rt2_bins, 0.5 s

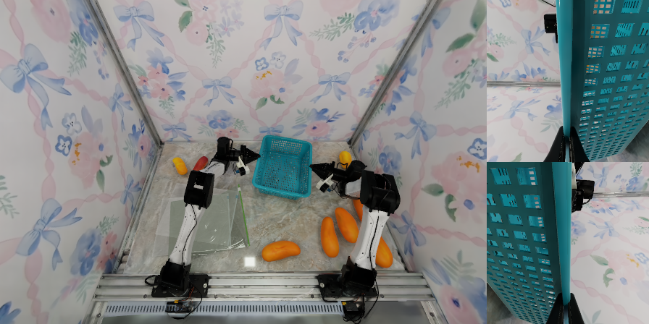R 485 -263 105, 40 92 -1, 1 0 100, 5. L 550 1 108, -6 -100 0, -1 0 -100, 5. Camera -113 73 882, 63 0 -78, 0 -100 0

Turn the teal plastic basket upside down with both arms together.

0 126 128 156 136 152 127 255 126 129 154 132 155 129 255
